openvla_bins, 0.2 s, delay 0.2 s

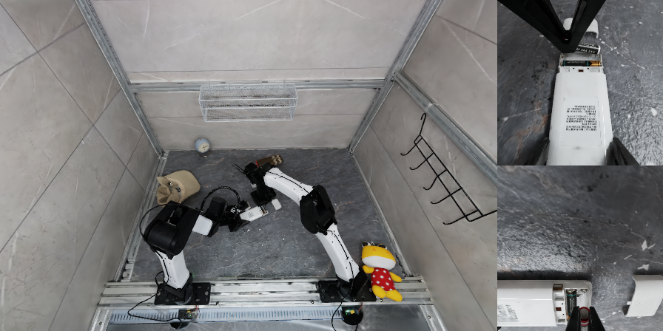R 70 183 963, 5 64 76, 90 -36 25, 9. L -18 244 949, 75 10 66, 42 70 -58, 53. Camera 907, -1 -63 -78

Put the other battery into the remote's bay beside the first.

128 128 128 128 128 127 0 128 128 128 128 128 128 105
